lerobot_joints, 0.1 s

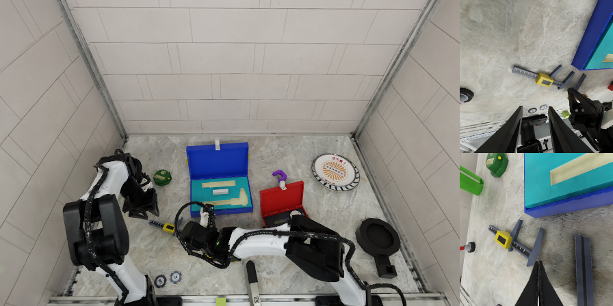R joints 71 125 82 -10 20 69, 224 178 31, 50 42 -75, 5 -89 -46, 0. L joints 15 99 75 -75 13 6, 270 327 104, -12 -26 -96, 16 -96 24, 38. Camera -122 66 886, 65 -1 -76, -1 -100 1
{"right_j1.pos": 71.5, "right_j2.pos": 125.0, "right_j3.pos": 82.0, "right_j4.pos": -10.2, "right_j5.pos": 20.3, "right_j6.pos": 69.1, "right_grip.pos": 0, "left_j1.pos": 14.6, "left_j2.pos": 99.5, "left_j3.pos": 74.5, "left_j4.pos": -75.5, "left_j5.pos": 13.3, "left_j6.pos": 6.2, "left_grip.pos": 42}

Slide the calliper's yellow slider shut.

{"right_j1.pos": 71.4, "right_j2.pos": 124.0, "right_j3.pos": 81.9, "right_j4.pos": -10.1, "right_j5.pos": 20.2, "right_j6.pos": 68.7, "right_grip.pos": 0, "left_j1.pos": 13.7, "left_j2.pos": 101.1, "left_j3.pos": 73.4, "left_j4.pos": -73.8, "left_j5.pos": 14.5, "left_j6.pos": -9.2, "left_grip.pos": 42}
